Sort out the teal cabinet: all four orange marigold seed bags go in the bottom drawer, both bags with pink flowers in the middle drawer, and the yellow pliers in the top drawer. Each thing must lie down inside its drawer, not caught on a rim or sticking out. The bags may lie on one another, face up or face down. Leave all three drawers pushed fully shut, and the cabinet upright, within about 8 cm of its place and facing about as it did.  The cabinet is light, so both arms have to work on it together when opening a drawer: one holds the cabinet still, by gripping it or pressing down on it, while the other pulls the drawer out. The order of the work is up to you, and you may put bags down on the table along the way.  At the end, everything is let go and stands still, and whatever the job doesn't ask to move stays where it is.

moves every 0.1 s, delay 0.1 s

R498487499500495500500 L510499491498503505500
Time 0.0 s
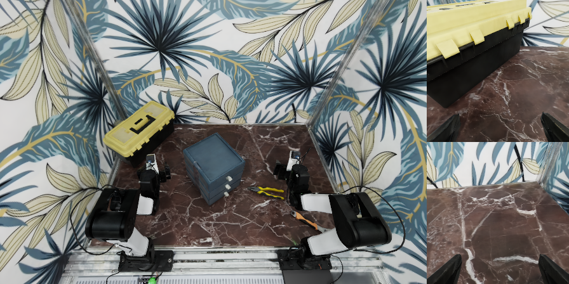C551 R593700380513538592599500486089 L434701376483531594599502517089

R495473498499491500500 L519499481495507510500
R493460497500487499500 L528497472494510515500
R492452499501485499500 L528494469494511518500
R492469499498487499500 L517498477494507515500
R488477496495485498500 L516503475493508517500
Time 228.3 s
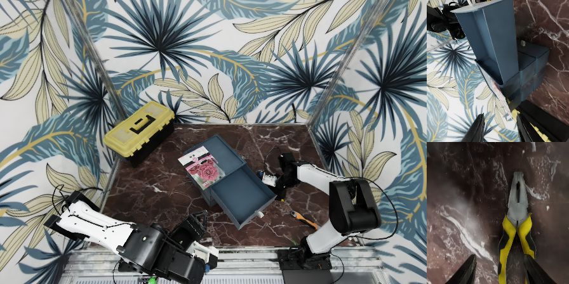C551 R568719347468595501537511592056 L494656301547549573443580483034

R490487532515498505500
R490486531515498505500
R490486530515498505500
R490486530515498505500
R490486528514498504500
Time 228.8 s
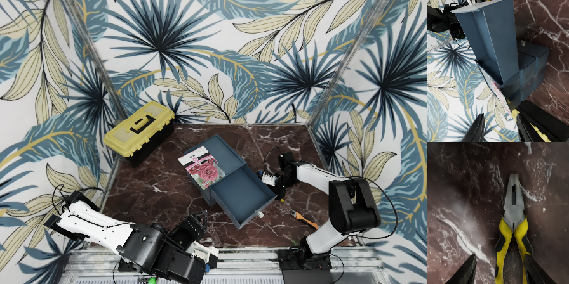C551 R568719349467594504537509592056 L494656301547549573443580483034

R491487524512498504500
R492488520510498504500
R495489516507499503500
R497492510505499502500
R499495505
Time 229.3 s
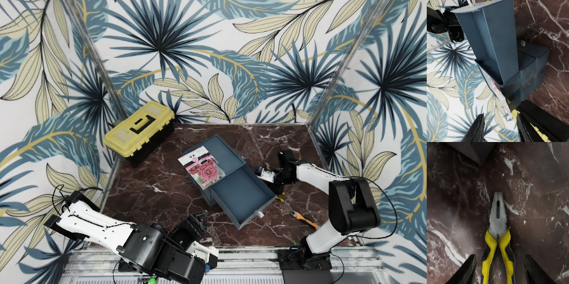C551 R566717355464593512536502593056 L494656301547549573443580483034

R500498500
hold
R501500498
R501501498
R501501498
R501501498
hold
R501501498
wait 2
R500505497
R499510495
R498514494499502500500
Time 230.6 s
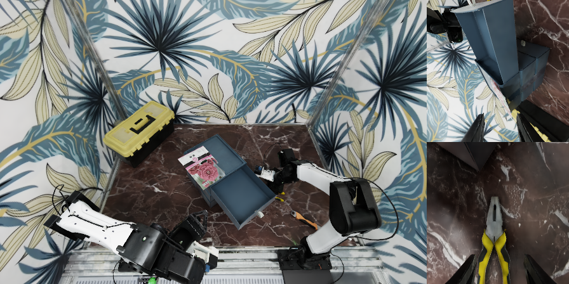C551 R566716355463592514535500594056 L494656301547549573443580483034

R497517493
R497517496
R497515500
R498513502
R498514501
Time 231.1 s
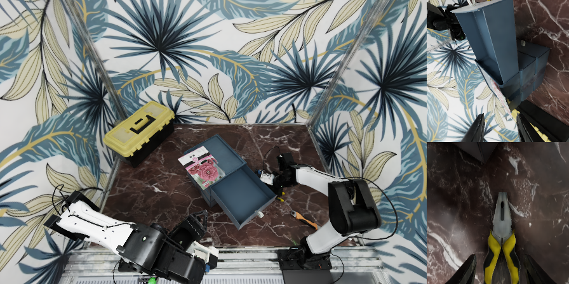C551 R565720353463592514536500593056 L494656301547549573443580483034

R499517499
R499519496497501499500
R499516496497501499500
R499513497
R499513497498501499474
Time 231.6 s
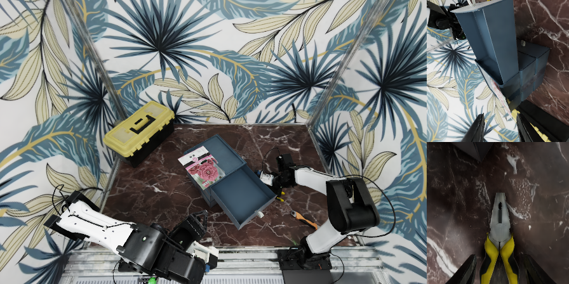C551 R565722354463592515536499593056 L494656301547549573443580483034

R499514497497501499474
R500514496497501499460
R500514496497501499465
R500514496497501499465
R500514496497501499466
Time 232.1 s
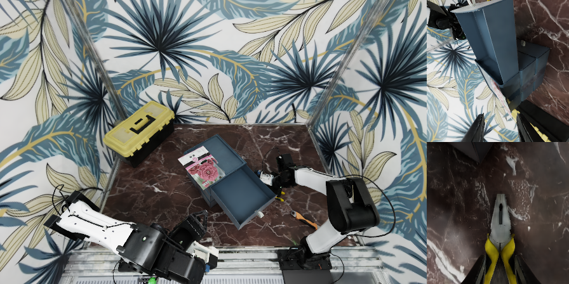C551 R565722354463592515536499593035 L494656301547549573443580482034

R500514496497501499490
R501514496497501499490
R502514494496501498490
R503514493496501497490
R504514492495500496490
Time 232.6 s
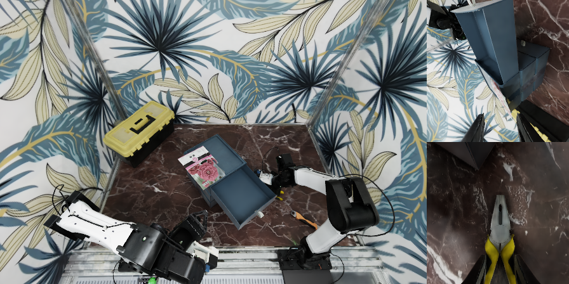C551 R564722355461590517536499593034 L494657301547549573443580482034

R504514492495500496490
R505515491495500496468
R506515491495501496468
R506515490495501496468
R506515490495500495490
R506515490494501495490
R506515490494501495490
R506515490495501496490
R506515490495500496490
R504508494497500497490
R502502499500500499490
R502502499499500499522
R502502498499500499522
R502502498499500499520
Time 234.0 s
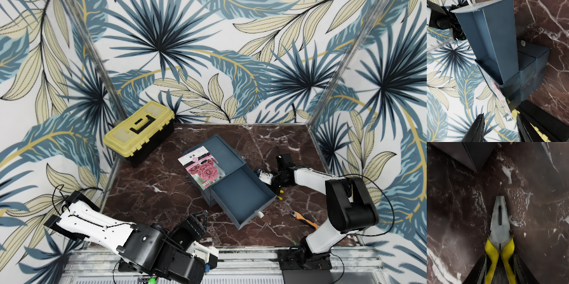C551 R563722356460590517536498593043 L494657301547549573443580482034

R502501499
R502501499
R502501499
R501502499498500497500
R501503499496501495500
R500503500495501493500
R499501503495501492500
R500500505497502493500
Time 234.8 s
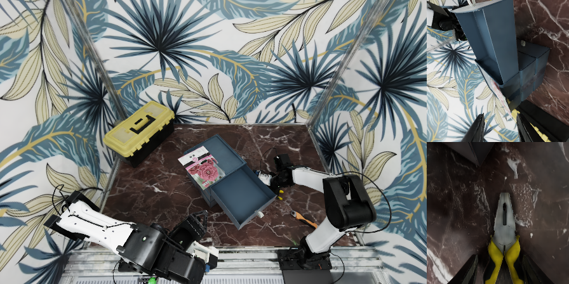C551 R563724355463592513536500593053 L494657301547549573443580482034

R502501504497502493500
R503503502498502495500
R502504502499502497500
R501502503
R501501503
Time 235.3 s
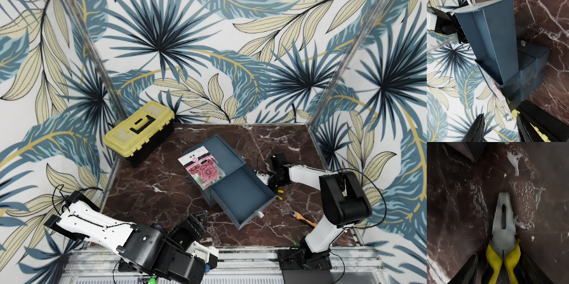C551 R563725355468594511536501593053 L494657301547549573443580482034

R501501503
R501501502
R501501502
R501501502
R501501502
R501501502
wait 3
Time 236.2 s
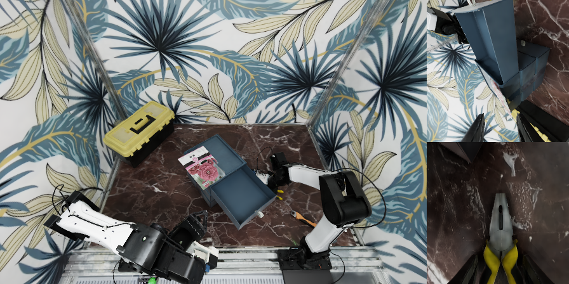C551 R563725356469594512537501593053 L494657301547549573443580482034

hold
R501501500500499499460
R501501500500499499460
R501501499500500499460
R501501499499500500460
